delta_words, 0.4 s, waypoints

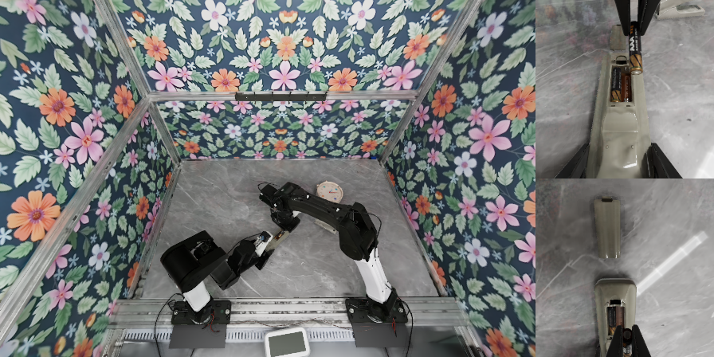R 72 831 420, 8 100 3, 71 -3 -70, 9. L -4 887 358, 60 52 60, 71 0 -71, 49. Camera 901, 0 77 64, 100 0 0

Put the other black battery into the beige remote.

R left 3 down 13 away 5 tipaway 2 cw 1 tipright 1 close 8 L right 0 close 43
